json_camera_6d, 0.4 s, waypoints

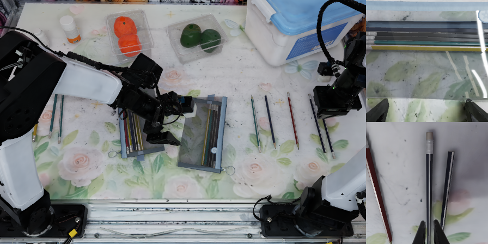R 379 -20 777, -1 47 88, 100 1 1, 11. L -13 15 781, 67 45 59, -15 86 -48, 90. Camera 704, 2 -48 -88
{"right": {"position": [0.379, -0.020, 0.777], "rotation": [0.002, -0.880, 0.475, 1.000, 0.007, 0.009], "gripper": 0.011}, "left": {"position": [-0.013, 0.015, 0.781], "rotation": [0.724, -0.233, -0.649, -0.154, 0.862, -0.482], "gripper": 0.090}}

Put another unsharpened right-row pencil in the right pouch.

{"right": {"position": [0.381, -0.016, 0.796], "rotation": [0.004, -0.890, 0.455, 1.000, 0.007, 0.005], "gripper": 0.016}, "left": {"position": [-0.013, 0.015, 0.781], "rotation": [0.724, -0.234, -0.649, -0.154, 0.862, -0.482], "gripper": 0.090}}
